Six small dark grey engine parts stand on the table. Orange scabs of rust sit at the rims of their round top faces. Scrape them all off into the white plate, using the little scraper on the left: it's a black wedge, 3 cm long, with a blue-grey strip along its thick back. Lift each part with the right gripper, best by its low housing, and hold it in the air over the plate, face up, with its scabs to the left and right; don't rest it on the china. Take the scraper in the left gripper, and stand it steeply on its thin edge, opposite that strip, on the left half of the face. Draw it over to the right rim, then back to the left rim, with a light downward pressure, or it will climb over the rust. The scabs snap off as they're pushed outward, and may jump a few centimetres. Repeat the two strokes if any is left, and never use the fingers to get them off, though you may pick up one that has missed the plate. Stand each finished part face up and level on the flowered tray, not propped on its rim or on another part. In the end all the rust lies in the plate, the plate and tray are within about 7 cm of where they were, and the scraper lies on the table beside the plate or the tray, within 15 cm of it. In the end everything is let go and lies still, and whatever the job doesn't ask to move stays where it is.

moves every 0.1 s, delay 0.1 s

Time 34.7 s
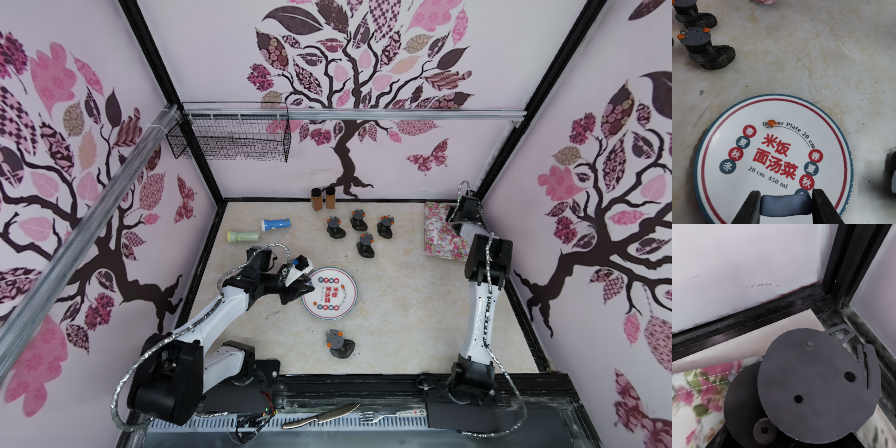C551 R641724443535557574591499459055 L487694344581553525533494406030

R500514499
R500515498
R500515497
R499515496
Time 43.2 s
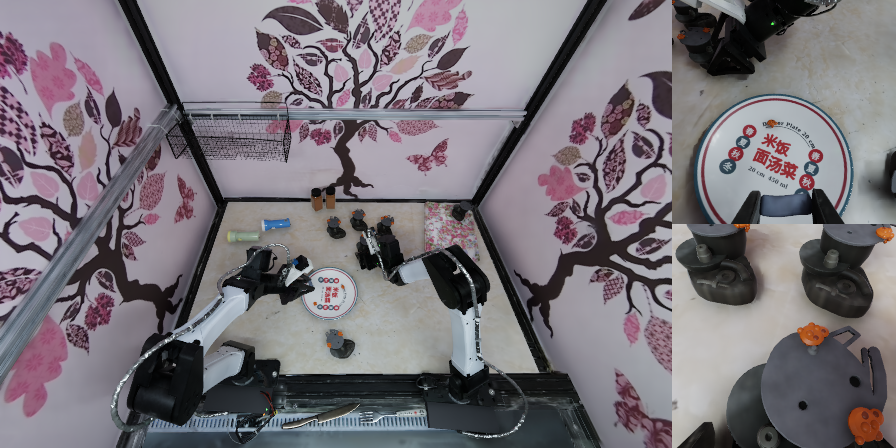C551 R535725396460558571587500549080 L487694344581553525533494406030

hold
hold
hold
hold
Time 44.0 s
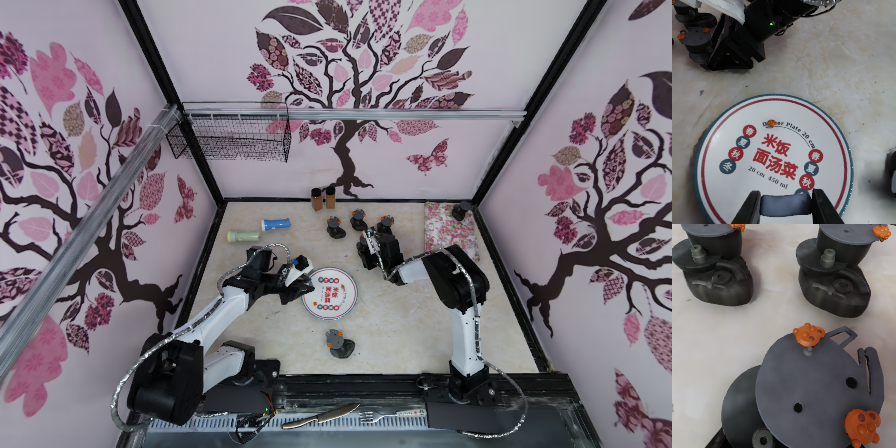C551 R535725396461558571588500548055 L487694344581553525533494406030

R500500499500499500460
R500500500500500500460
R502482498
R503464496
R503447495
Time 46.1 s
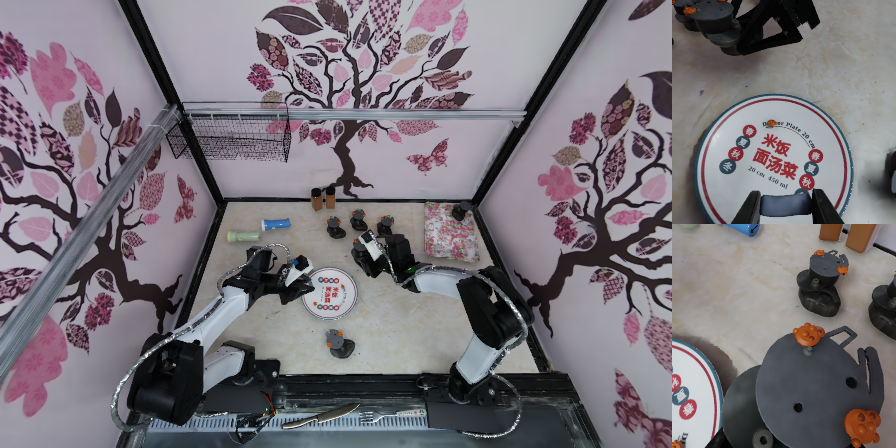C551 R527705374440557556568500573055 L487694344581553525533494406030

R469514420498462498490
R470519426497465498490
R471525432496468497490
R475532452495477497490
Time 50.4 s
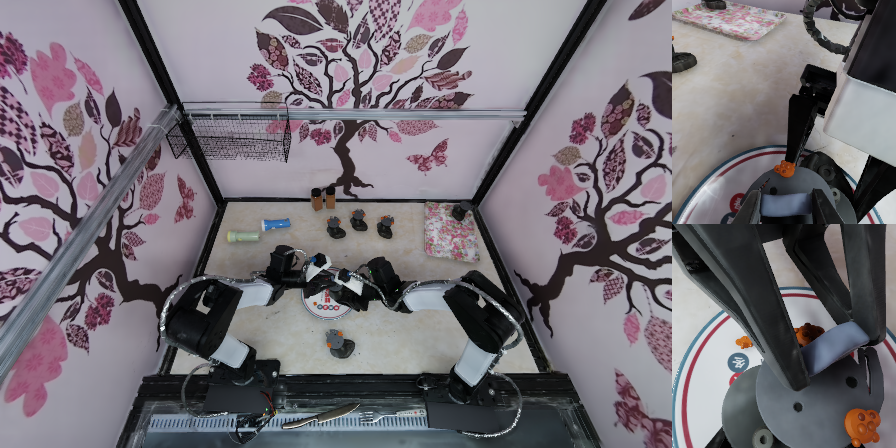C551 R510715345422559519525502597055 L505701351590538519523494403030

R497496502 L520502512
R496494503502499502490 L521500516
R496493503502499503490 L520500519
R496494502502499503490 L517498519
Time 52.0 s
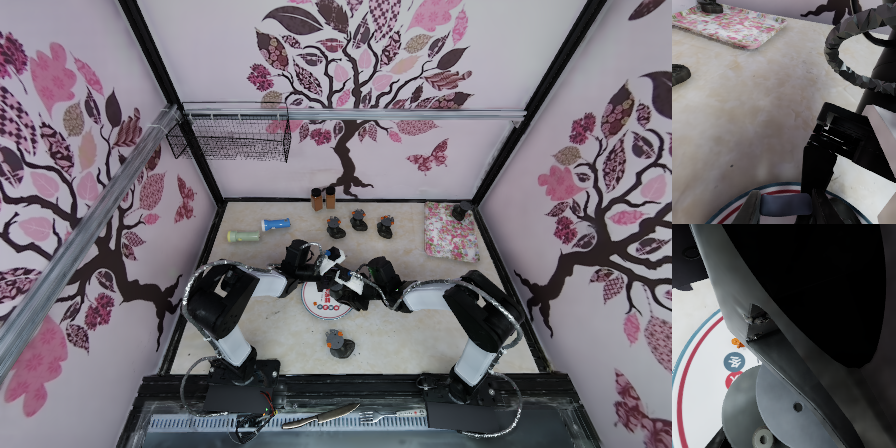C551 R510715346422559520526501597055 L514701357591538517522493403030

R497497500 L500492502502510493490
R497497499 L495488499502508496490
R497497500 L492483494503505499490
R499498500 L493485492503503500490
R502499502 L495487493503503500490
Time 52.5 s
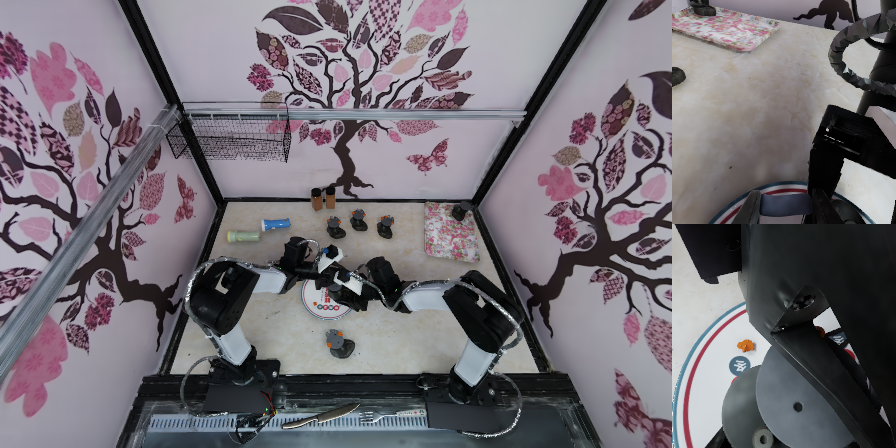C551 R508714345420558518523501597055 L513700357592537513518491402030

R505503504 L497493495502503500490
R507504505499503498490 L498496495
R507504505499503498490 L498496495
R506504504499503498490 L498496495
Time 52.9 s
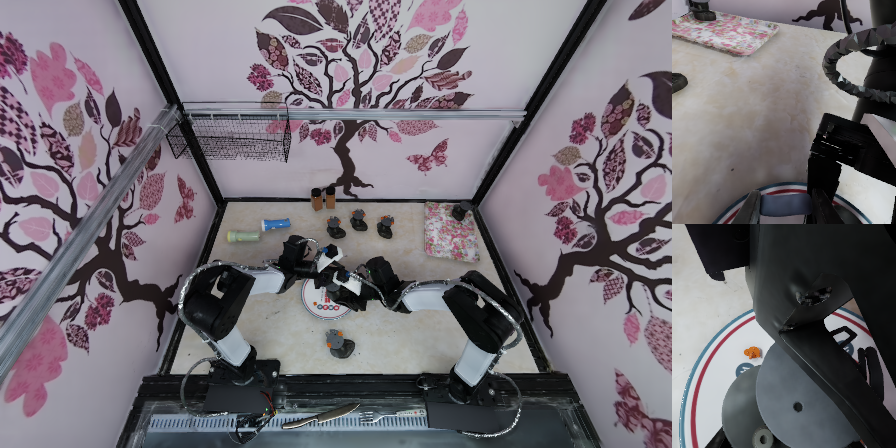C551 R507713344419557517522501598055 L513698357592537513517493402030

R505504503499502498490 L498496495
R505504503499502498490 L499496496
R505504503499502498490 L499496498
R503504501 L499498499
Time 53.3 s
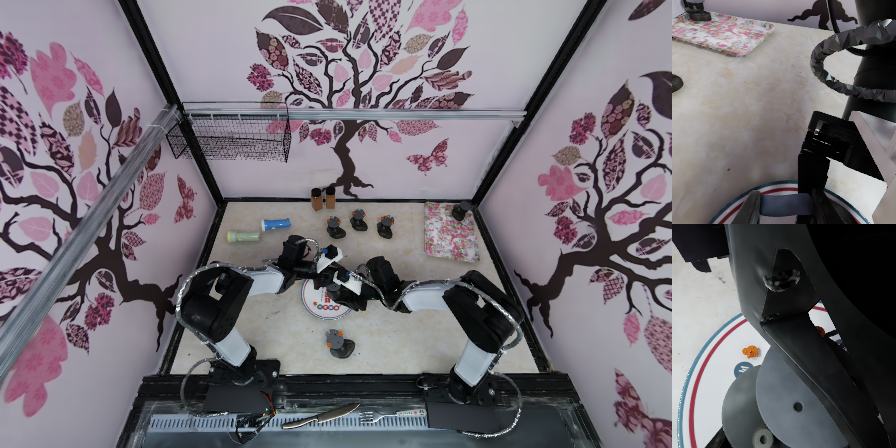C551 R508713345420557518522501597055 L513697356592537512515493401030

R502503500
R501502500
hold
hold
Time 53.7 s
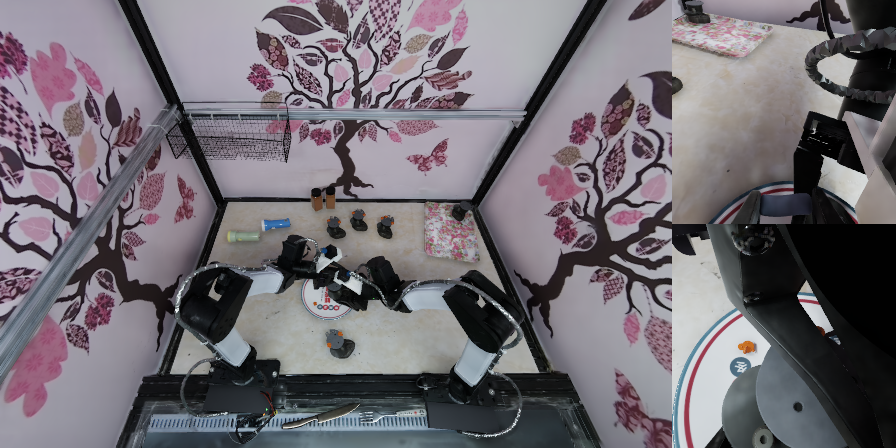C551 R509714345421558518524501597055 L513697355592537511515493401030

L493500496499493505490
L485500492498487511490
L481508491498505514490
L480518493497527516490
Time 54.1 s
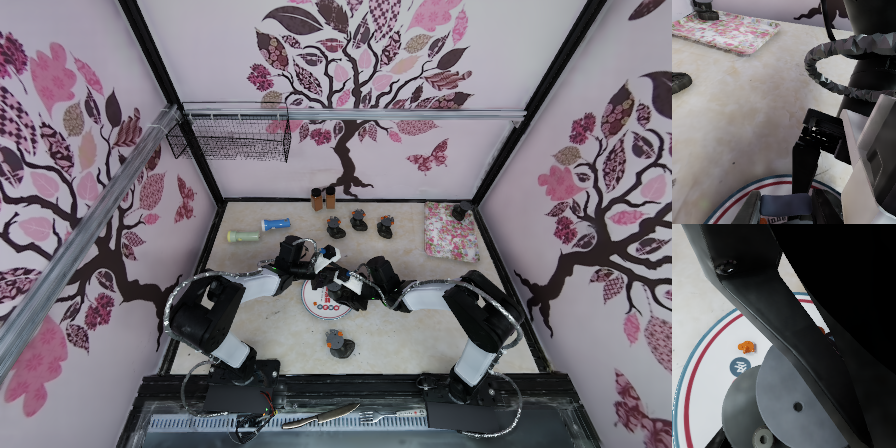C551 R508714345421558518523501597055 L510695354590540516519496402030

R501502499 L487525495495526517490
R501502499 L488528487493515518490
R501502499 L484526469492508514490
R501501499 L482520474493504511490
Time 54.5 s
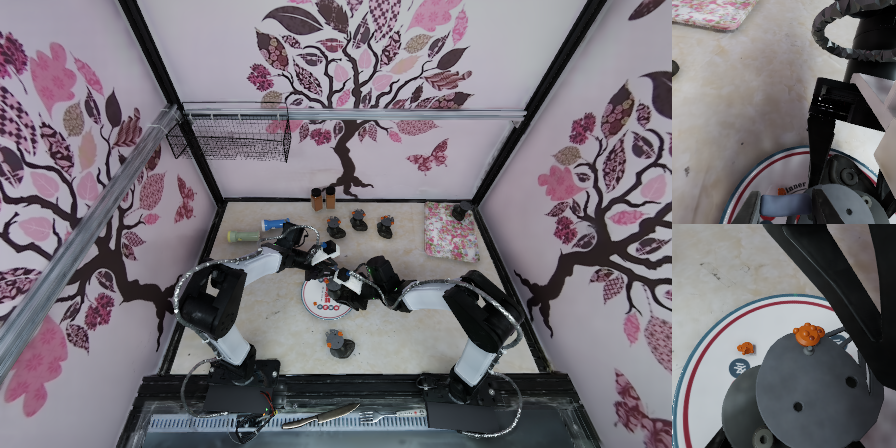C551 R508714345421558519523501597055 L506698357585553502503498400030

R501502498 L475516482496498512490
R500502498 L470517485496493514490
R501501499 L467520486496490516490
R501502499 L466521487495488516490
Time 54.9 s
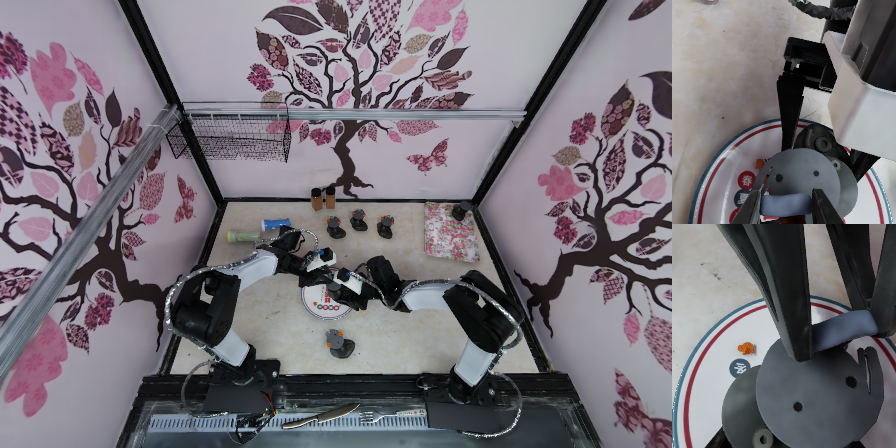C551 R508713345420557518522501597055 L501699352581559501503497400030

R504503501 L460526489493485519490
R506505503499503498490 L455531491491482522490
R509507505499505497490 L457523489491480514490
R512509507498506496490 L460515487492479506490
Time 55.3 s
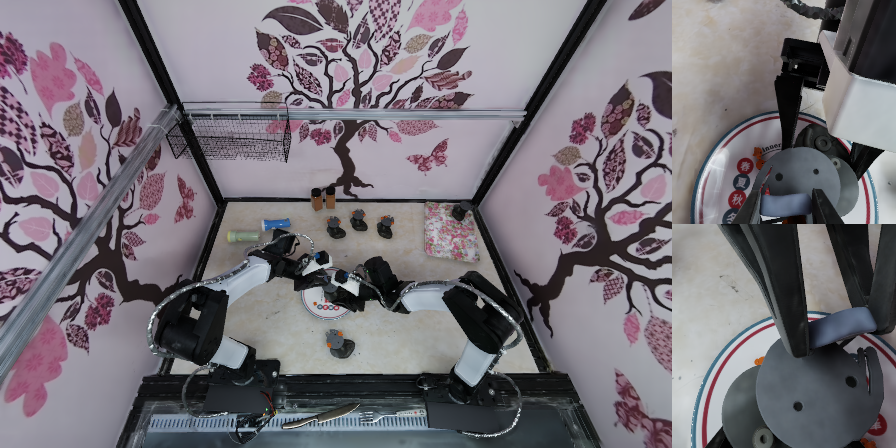C551 R506712343418555516519500598055 L496698350578563508510500401030

R508506504499504498490 L476498481495483494490
R502504497 L491482484500487486490
R499502495 L498481490501490485490
R498500496 L501485494499493487490
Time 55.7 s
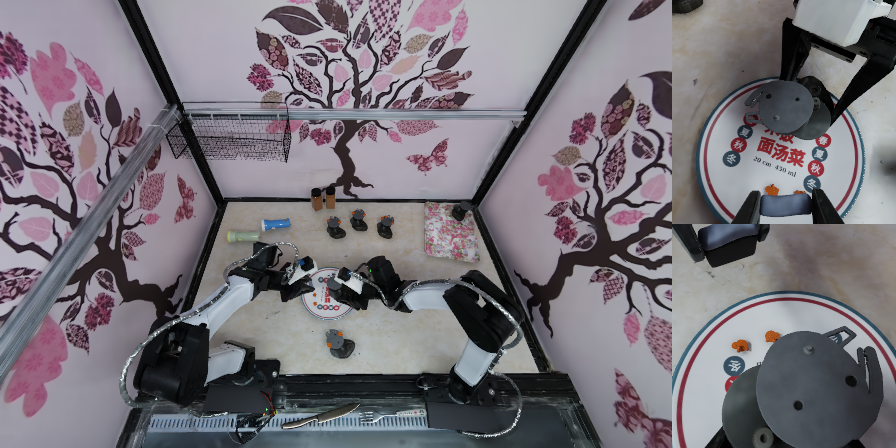C551 R509714346421558520525500597055 L486697345577560522528499404030

R498498498 L503494497497496491490
R498498499 L502499498496498495490
R498498499 L502503499496499497490
R498497500 L501503499496499498490
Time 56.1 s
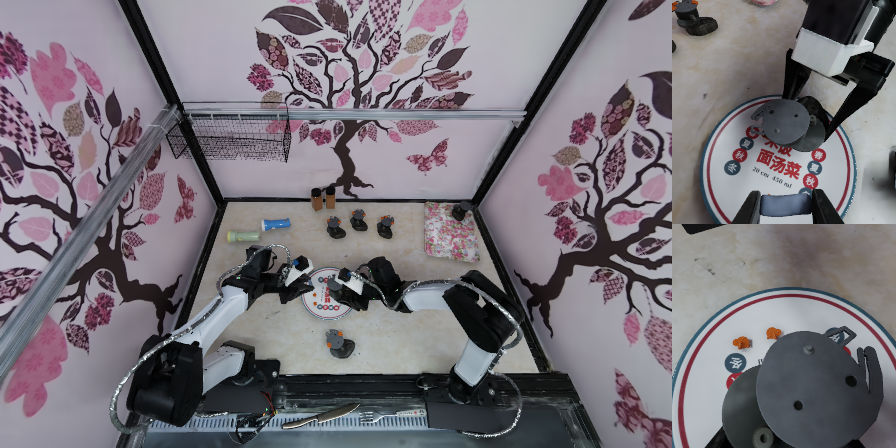C551 R510715346422559520525501597055 L487694344580554526532498405030

R498497500 L501504499497499499490
R498497500 L501504499497499499490
R498498500 L500505499
R498498499 L500504499
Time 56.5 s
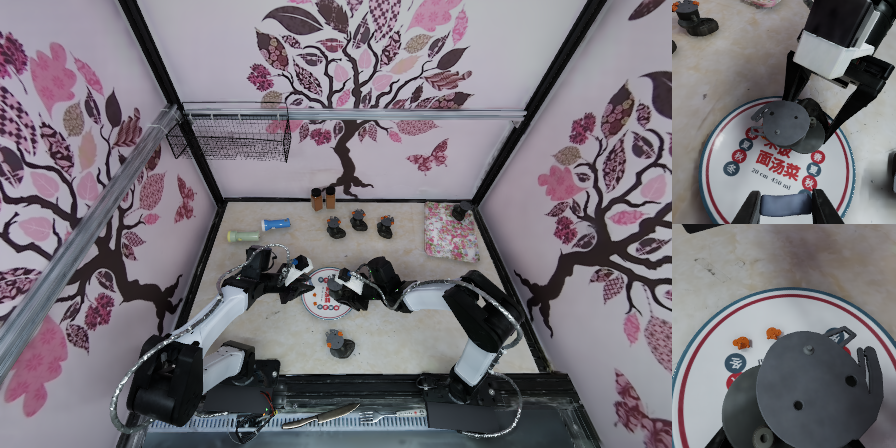C551 R510715346421559520525501597055 L487694344581553526532496405030

R498498499 L500503499
R498499499 L500502499
hold
hold
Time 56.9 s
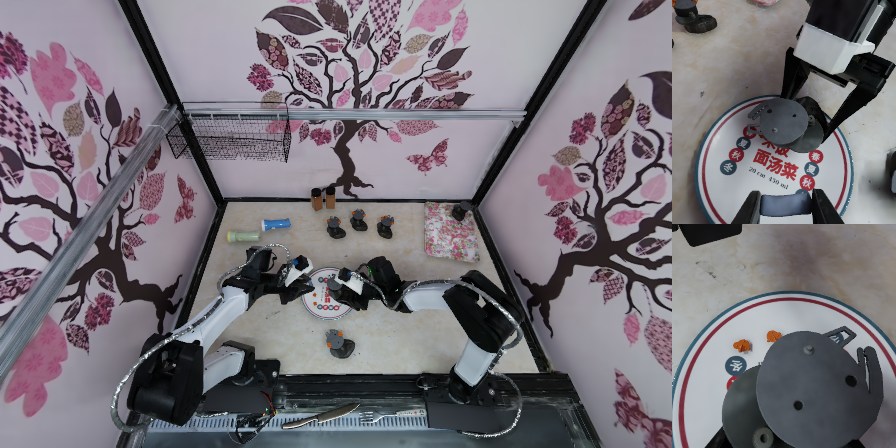C551 R509714346421558520525501597055 L487694344581553525533495406030

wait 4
R518489502500507499490
R536478504500515499490
R551477520500522499490
R558482539500528499490
R562497556499531498490
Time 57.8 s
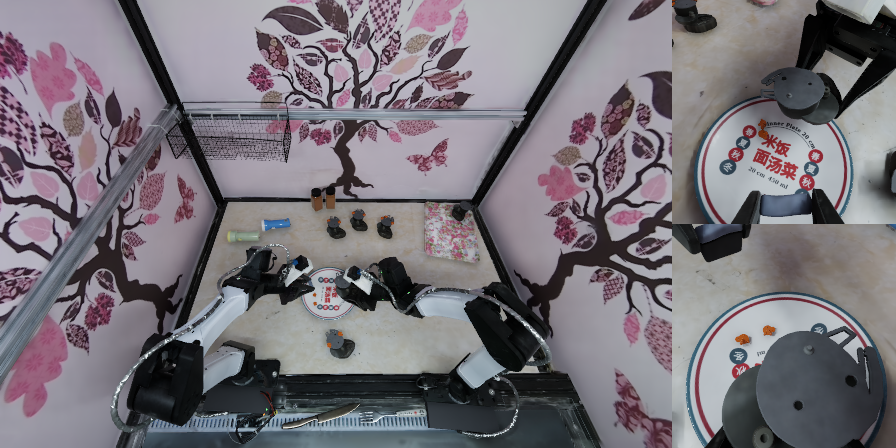C551 R517707347422555529534500594055 L487694344581553525533495406030

R566508557497532496490
R566509557497532497490
R564507558497531497490
R563505561498531498490
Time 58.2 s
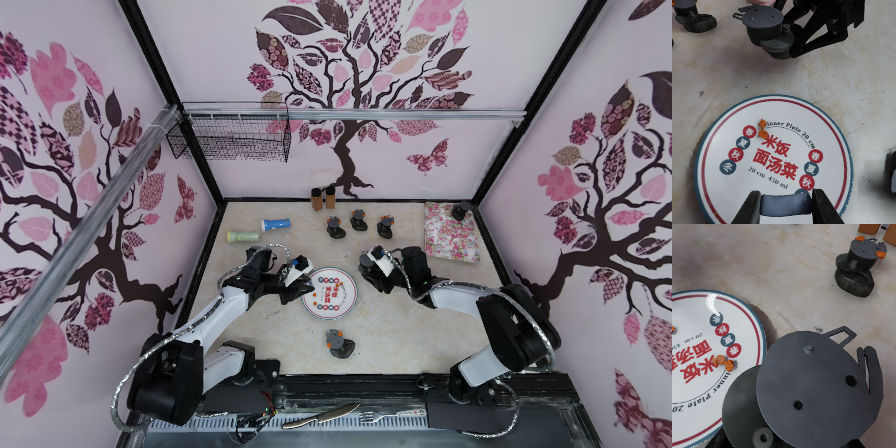C551 R536706363435556551562501579055 L487694344581553525533495406030

R562500566500531498490
R563496568502532498490
R565495568502532498490
R566495568502533498490
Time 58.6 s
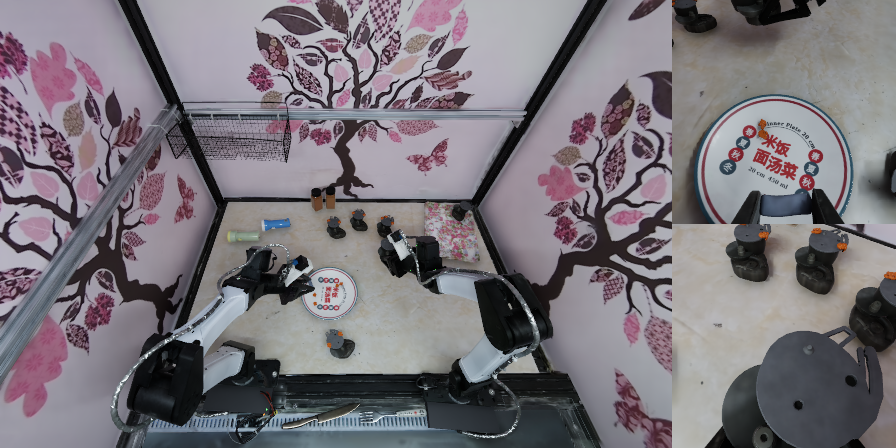C551 R554708381453558566582502557055 L487694344581553525533495406030

R568495568502533498490
R569495566502534498490
R570497564501534498490
R572499561500535498490
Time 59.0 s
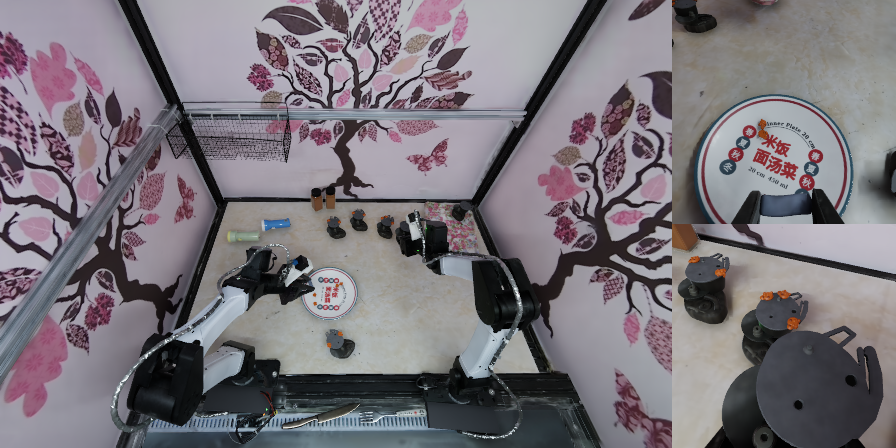C551 R572707401474557578595501531055 L487694344581553525533495406030

R573500560499535498490
R575501558498535498490
R576501556498536498490
R576502554498536498490
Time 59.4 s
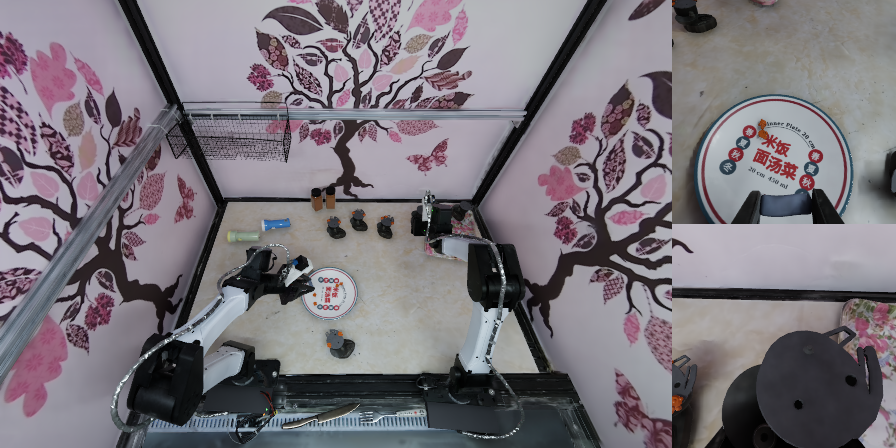C551 R590706422497556583600502502055 L487694344581553525533495406030

R576504550497536498490
R568513543497532498490
R562521536496528497490
R547530522495521497490
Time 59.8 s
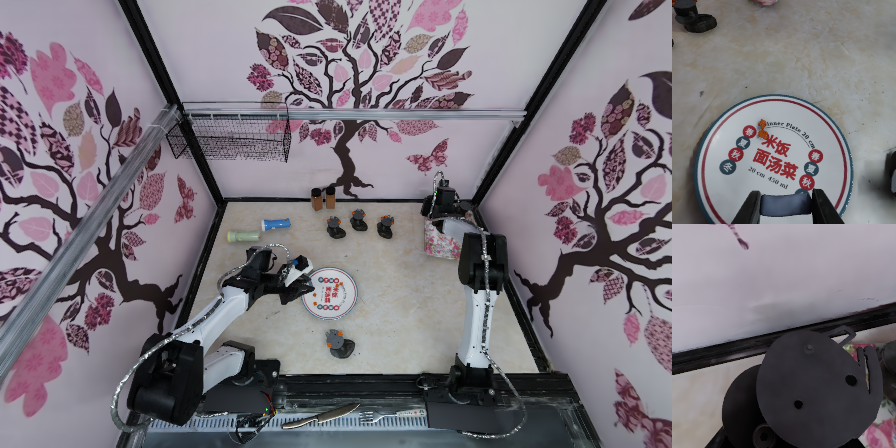C551 R607706441519555582597503475055 L487694344581553525533495406030

R536534512494515497490
R527531504495511497490
R523522504497509497490
R520510505500508496490
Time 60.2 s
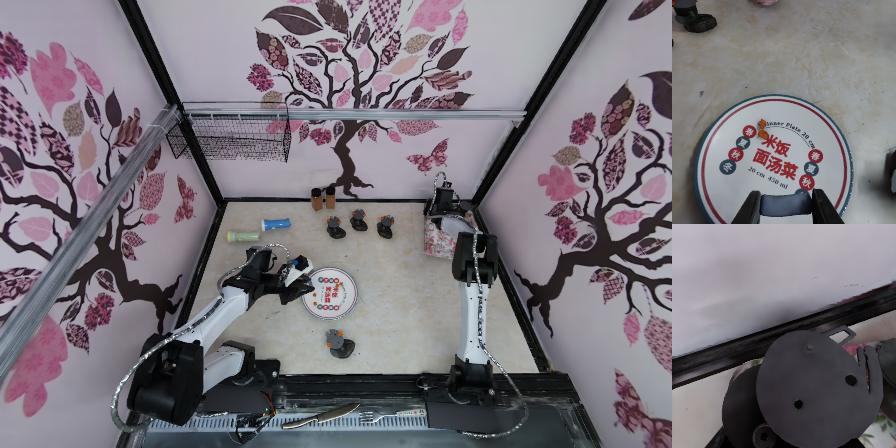C551 R614717446526559576594502466055 L487694344581553525533495406030

R519502505501507496490
R519496504501507496490
R518494503502507496490
R518495501501507496490
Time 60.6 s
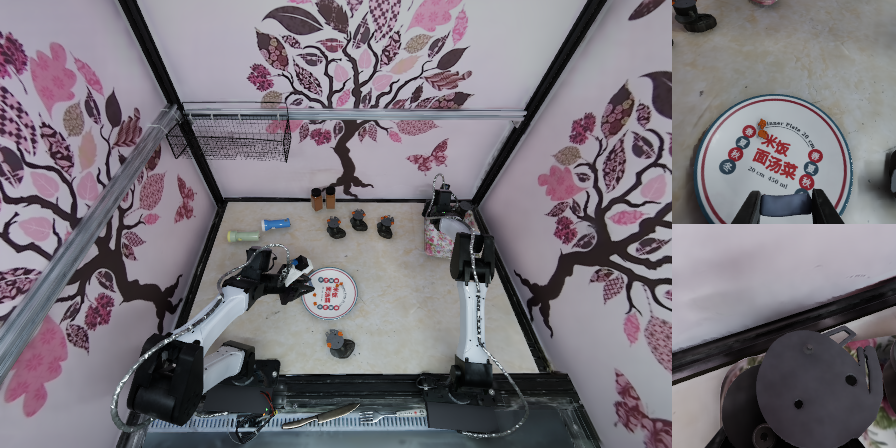C551 R614719448527559576594502466055 L487694344581553525533495406030

R518498500500507496490
R518498500500507496490
R518498500500507496490
R517498499500507496490
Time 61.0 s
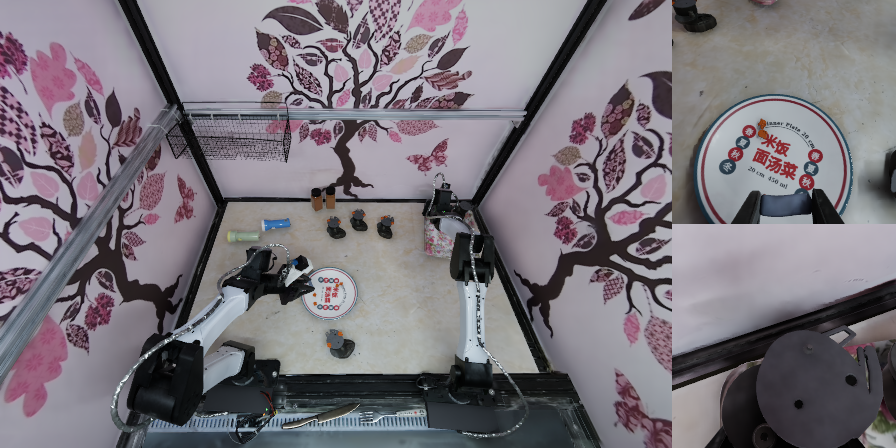C551 R615719448528559576594502465055 L487694344581553525533495406030

R513500498500505497490
R508501498500503498490
R502502499
R498502500
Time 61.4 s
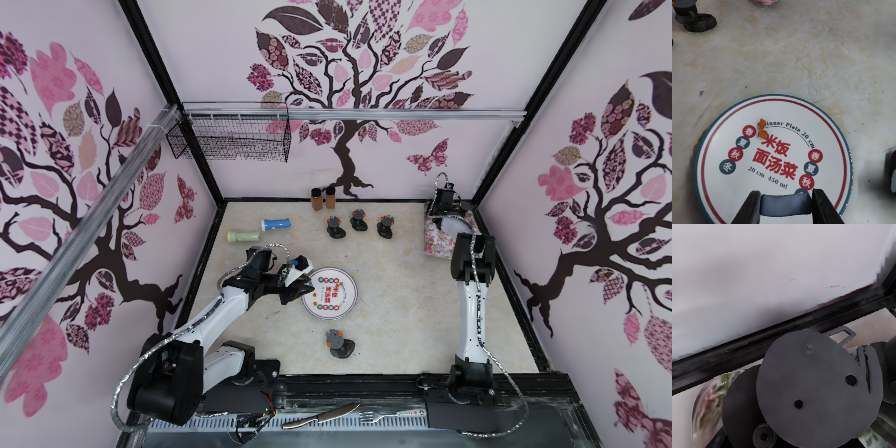C551 R619718448534557575591499460055 L487694344581553525533495406030

R497501500
R498501500
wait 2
R499503500
R499506500
R499508499
R499512499
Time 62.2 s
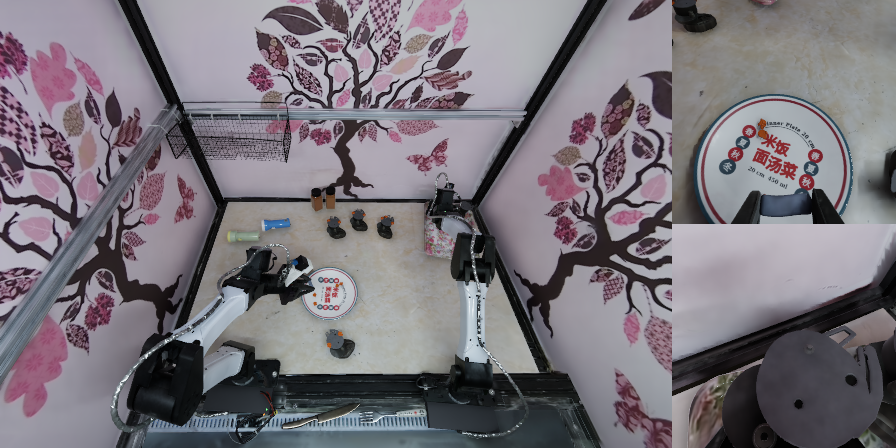C551 R620718448534557575591499459055 L487694344581553525533495406030

R500515498
R500515498
R499515497
R499514498
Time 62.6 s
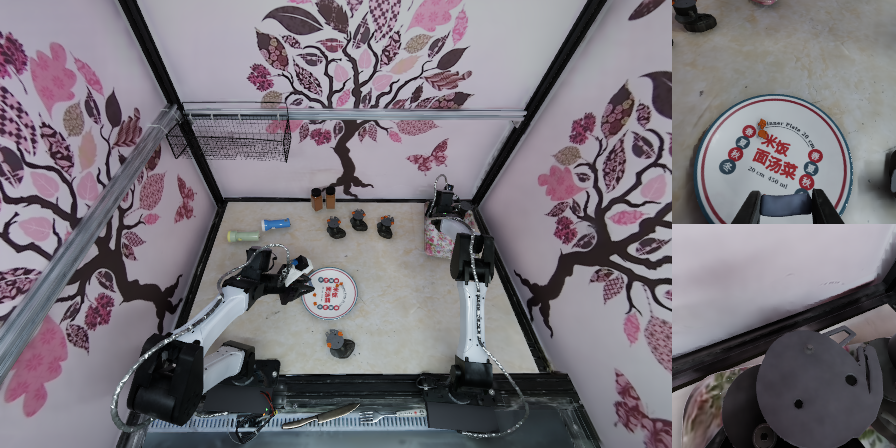C551 R620721448534557575591499459055 L487694344581553525533495406030

R499512498
R499513499
R498514498
R498513499
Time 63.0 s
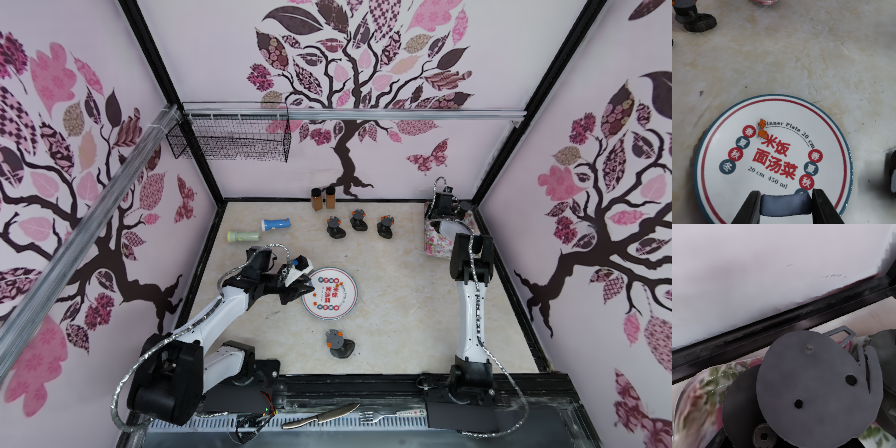C551 R620723448534557575591499459055 L487694344581553525533495406030

R498514498
R499514498
R499515497
R499515497
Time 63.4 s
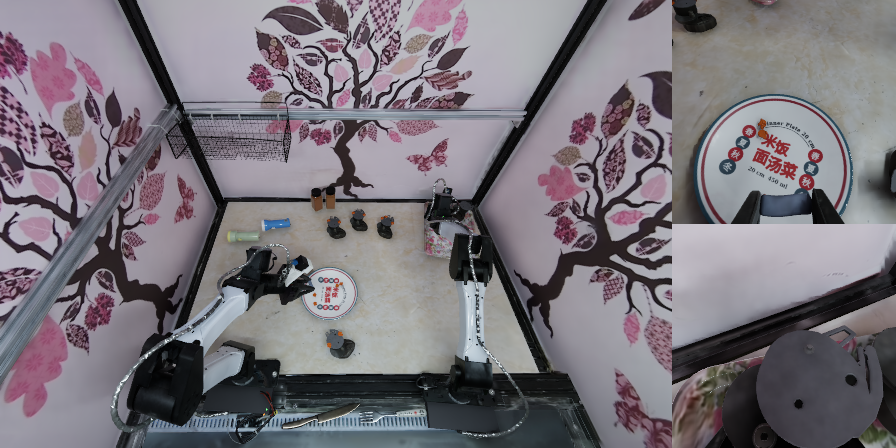C551 R620724448534556576591499459055 L487694344581553525533495406030

R498515496497499501490
R498515495497499501490
R498515495496499501490
R498515495496499501490
R498515495496499501490
R498515495496499501490
R498515495496499501490
